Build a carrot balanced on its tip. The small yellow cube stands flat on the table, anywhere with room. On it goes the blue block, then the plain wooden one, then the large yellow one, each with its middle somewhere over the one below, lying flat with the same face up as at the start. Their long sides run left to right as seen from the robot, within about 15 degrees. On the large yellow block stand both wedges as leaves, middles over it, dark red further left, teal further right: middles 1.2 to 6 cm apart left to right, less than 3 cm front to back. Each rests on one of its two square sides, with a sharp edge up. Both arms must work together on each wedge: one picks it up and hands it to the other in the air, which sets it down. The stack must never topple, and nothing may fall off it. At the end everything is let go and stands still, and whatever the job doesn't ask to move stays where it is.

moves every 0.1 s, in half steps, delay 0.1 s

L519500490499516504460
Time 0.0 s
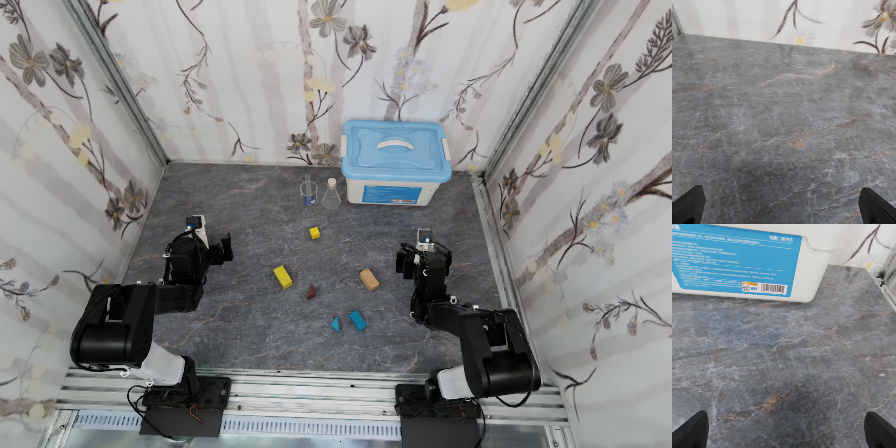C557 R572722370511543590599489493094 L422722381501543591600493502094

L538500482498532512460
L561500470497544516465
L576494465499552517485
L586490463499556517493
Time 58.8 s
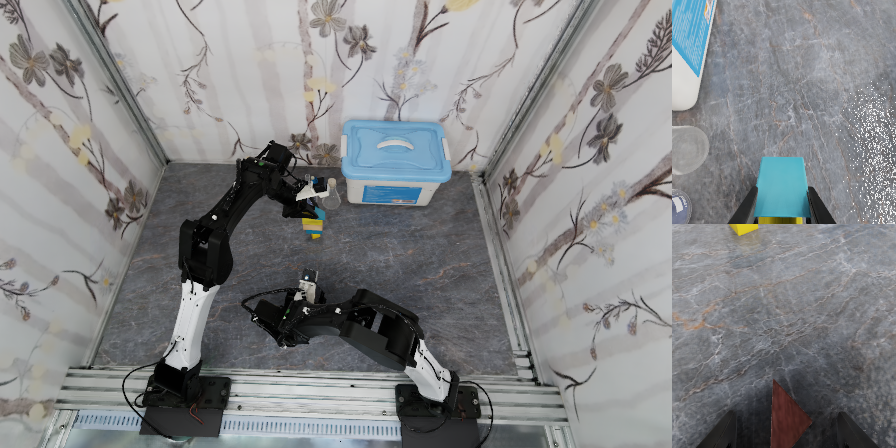C557 R495741344520564574597499474060 L498713394569572496496499400029

R503500500500498500460 L498498499500500500540
R503500500500498500460 L498498499500500500540
R500498500500498500468 L500494500500502497531
R496494502500500503488 L505486504502502494507
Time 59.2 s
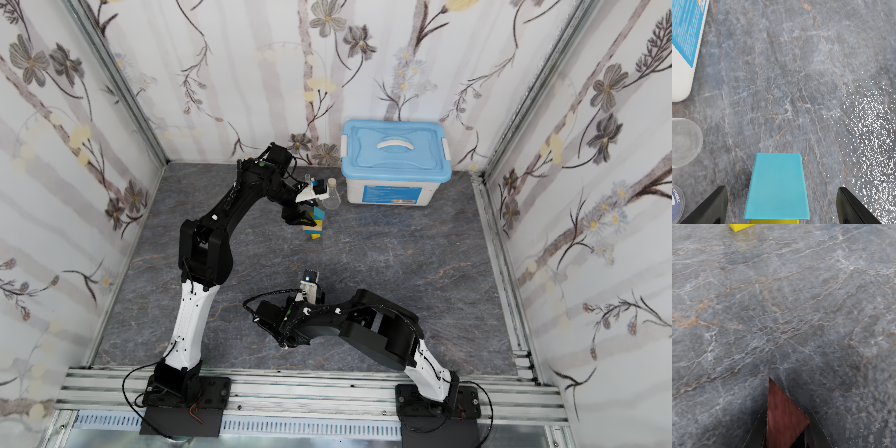C557 R496742344521564574597498474019 L497715393567574495496497400070

R496492502500500503491 L506484505502502494500
R496492502500500503491 L508484506504502493500
R496494502500500503491 L506486505502502494500
R496494502 L504494501
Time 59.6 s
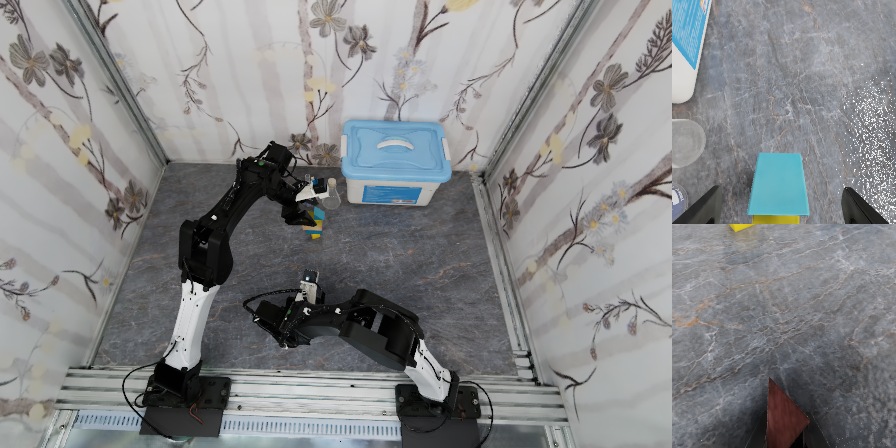C557 R496742344521564574597498474019 L497713394568574496496498400073

R493476502498484509490 L497490503
R493460502496468515490 L489488501
R494444500496456520490 L476482501
R483432504497450526490 L467480499
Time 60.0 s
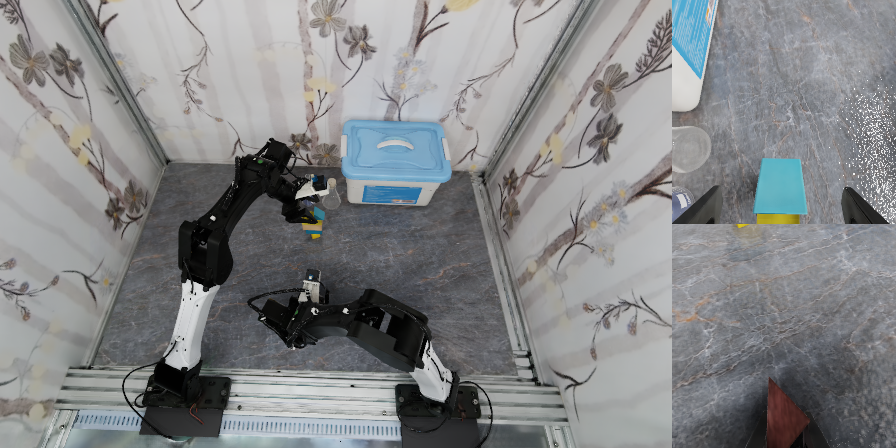C557 R499740343512567573599499484019 L498709394569572496495499400073

R474430507500446528490 L456476502
R473434504498442527490 L451476503
R476438501498440527490 L454482483504506495500
R477438499498440527490 L460494464511512491500
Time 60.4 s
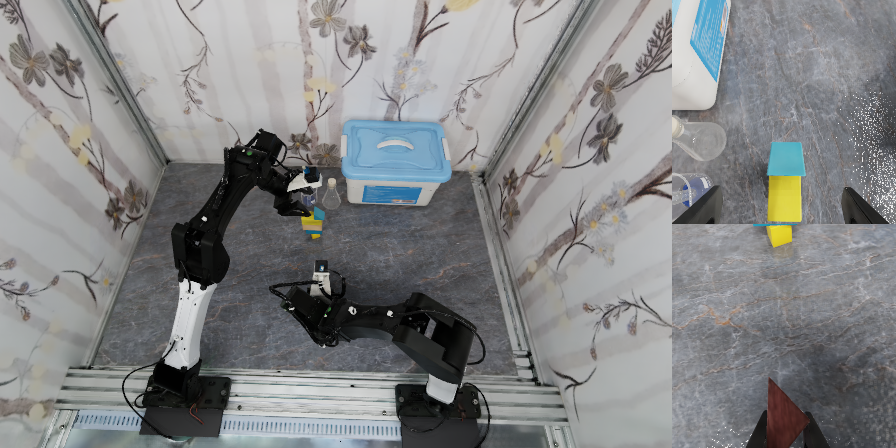C557 R500731344487570570599512507019 L492702395570571498495502400073

R477436496500440528490 L471496442517518486500
R477436494500438528490 L487462444538520477500
R476434491500436528490 L498442449548522470500
R476434488500436528490 L500444450550522469500
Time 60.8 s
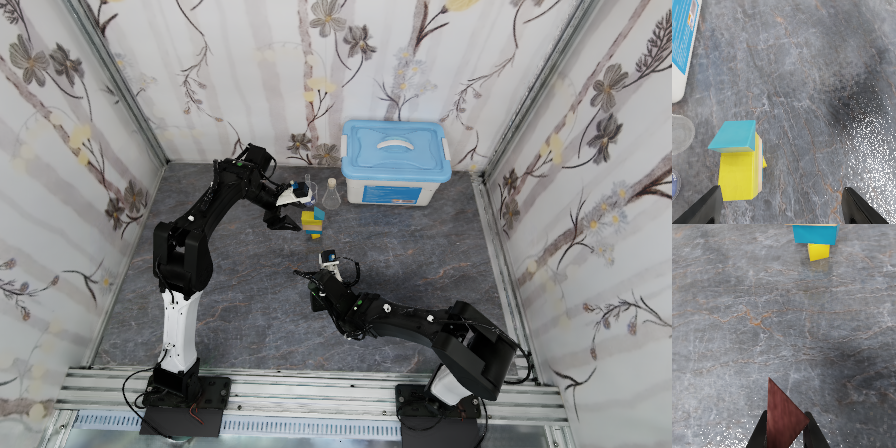C557 R501722345462569562592524530019 L487704382574567494487506401073

R477434484500434528490 L500456453548522470500
R480436480498434527490 L498468449544522472500
R482438477498434527490 L497472448543520473500
R483436473497432526490 L497470445543520473500
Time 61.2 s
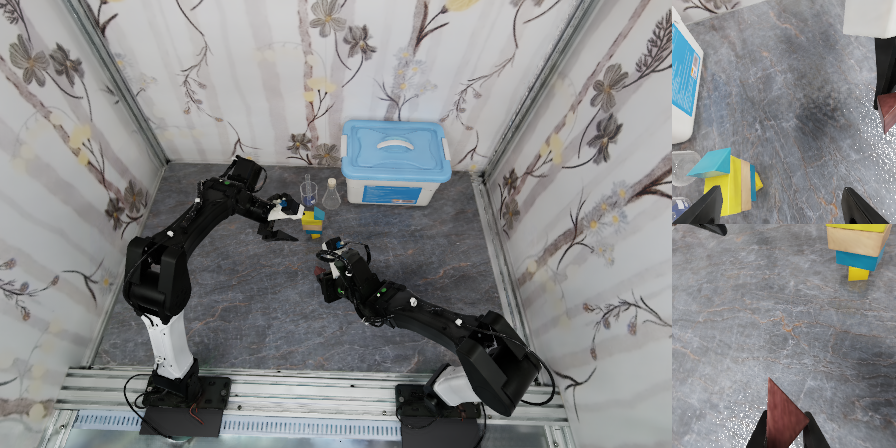C557 R503715346441565548579535550019 L487700371582558497479525406073

R481428473497432529490 L495466444544520472500
R479416475500432531490 L495466444542520472500
R482416472500432534490 L495468441542520472500
R486424467497430531490 L493470440540520474500
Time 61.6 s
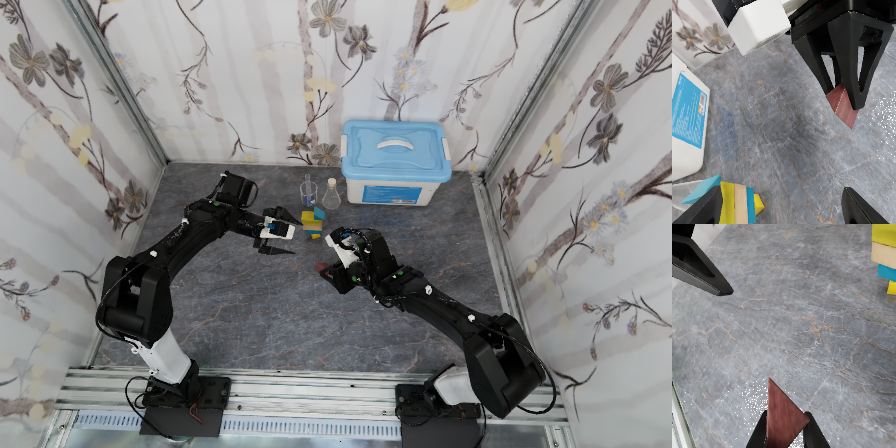C557 R504706346423557528558545568019 L486696361588548498475544414073

R487432466496430530490 L493472437540520474500
R490440465492434528490 L493472440539520475500
R490454463495448522490 L496480458530514480500
R485462462493454520490 L497484463525512482500
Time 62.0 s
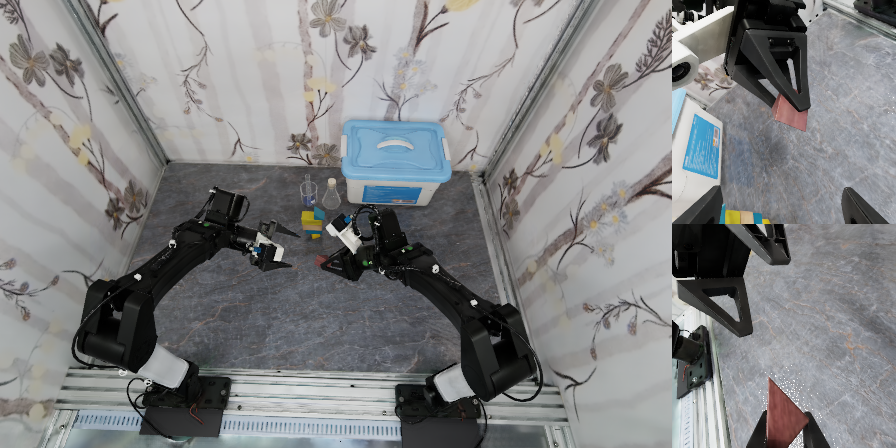C557 R504697346413549506534551579019 L486692350593538497473560425073

R481470461493458520490 L496488468524512484500
R480470470495462519490 L494492464522510487500
R482472472495466519490 L496490468519510487500
R488476477496474515490 L495494478515506492500
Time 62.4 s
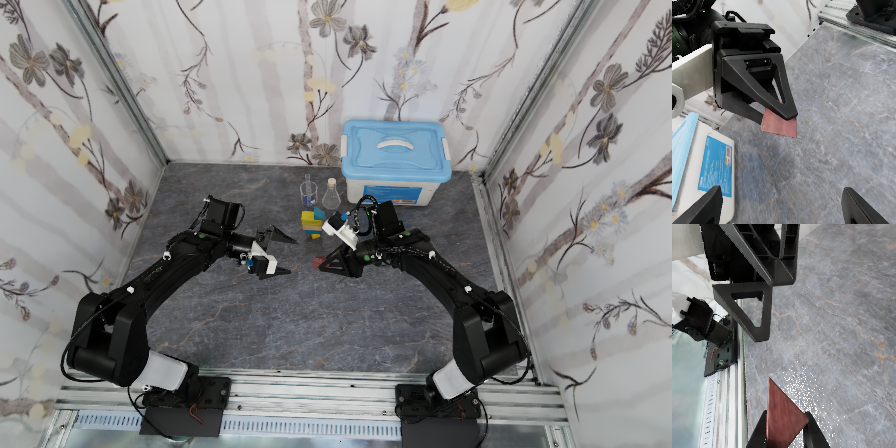C557 R502694343411544491518554582019 L485690345595532495473569432073

R485482480496476515490 L497498482512506492500
R483490480496476515490 L497500482512506492500
R479492482494476516490 L495502478513506490500
R477494481494476516490 L495498478513508490500
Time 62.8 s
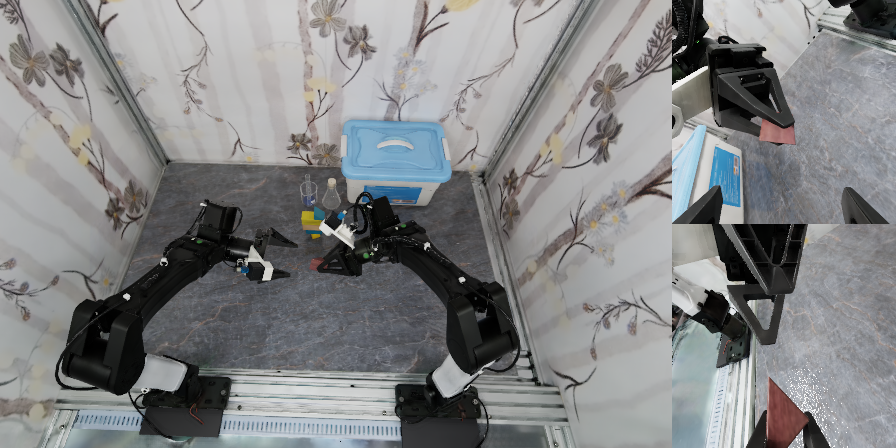C557 R501694342410541482509555583019 L485689343596528493474573437073

R477490481494476516490 L495498478516508490500
R479488482494478516490 L496498483512506492500
R481486482494482513490 L495502488509502495500
R487486481495488512490 L497502495505500497500
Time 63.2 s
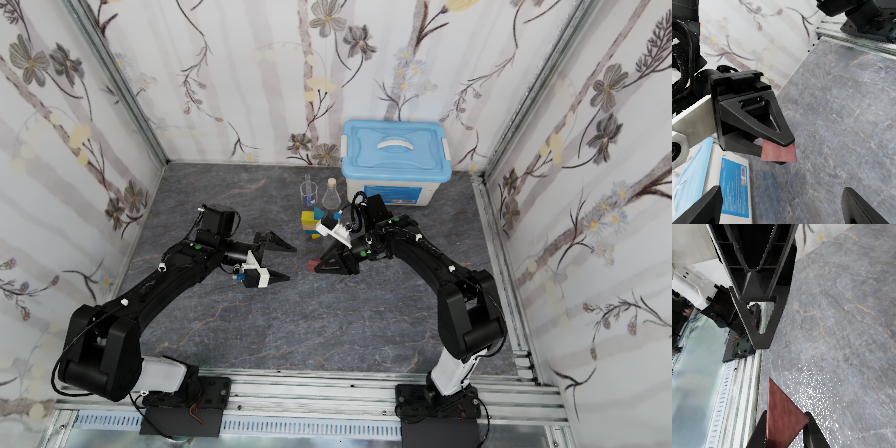C557 R499695342411538476501555583019 L485688341596525492475577442073

R490484484494492510490 L495504496
R490484487495492509490 L495506496
R489484488495492509490 L495508496
R491488489496494507490 L497506497
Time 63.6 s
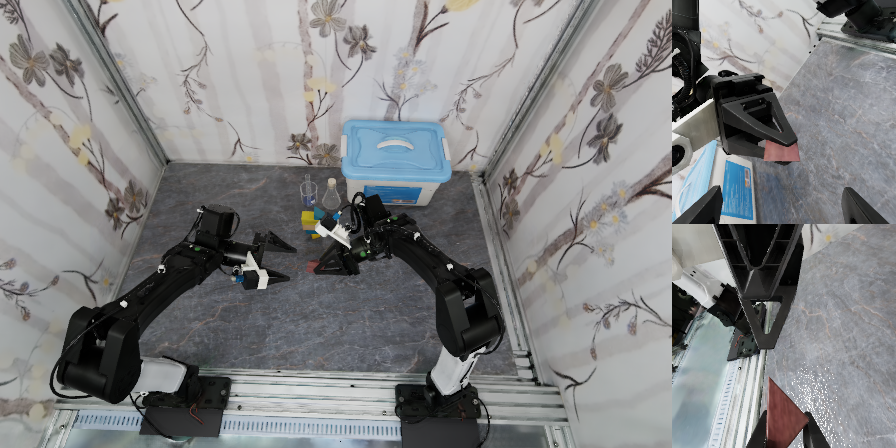C557 R499694340410536473497556583019 L485689340597524492475578443073

R494494495496496505490 L497504500
R497498497
hold
hold
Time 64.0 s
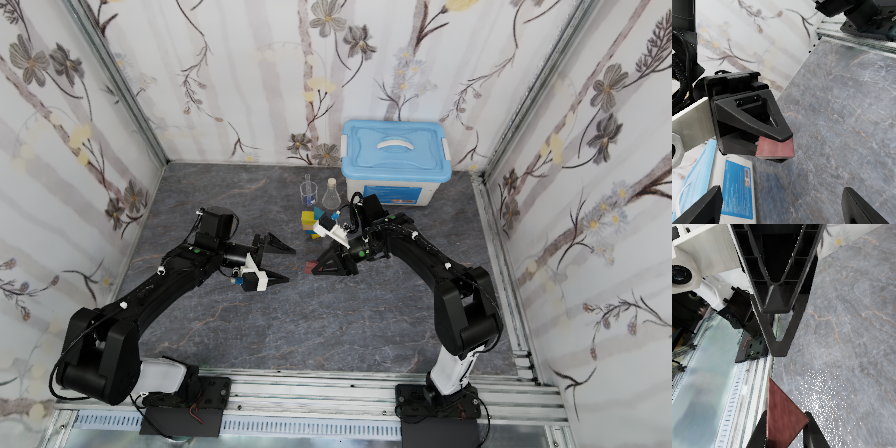C557 R498693339410533471494557582019 L485689340597524492476579444073

hold
hold
L517502504
L533506507
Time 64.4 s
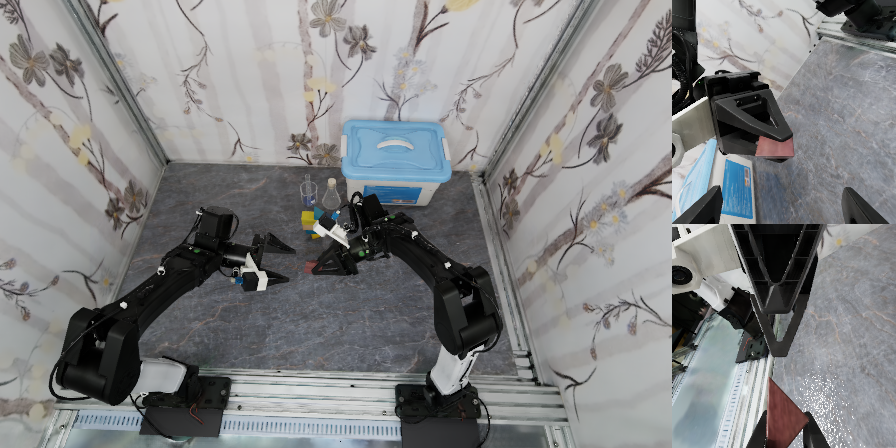C557 R498693340410533471494557582019 L485689340597524492476579443073

L532506509
L538512508
L537520512
L538524511498496506500
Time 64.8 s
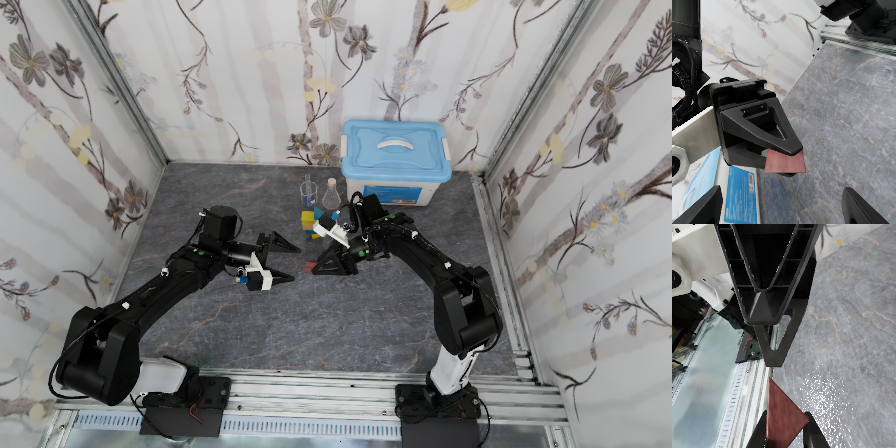C557 R498693340410533471494557582019 L489688340597522491477580444073

L529524512498496506500
L527522512499494504500
L524522512499494504500
L526522509499496504500
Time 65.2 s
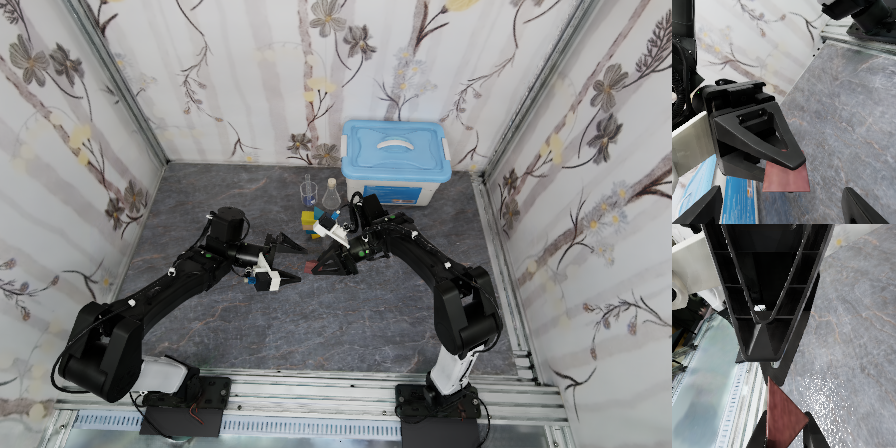C557 R498693340410533471494557582019 L492689340597523491477579444073

L528522510499496504500
L528522510499496504500
L524520509499496504500
L517520511499496504500
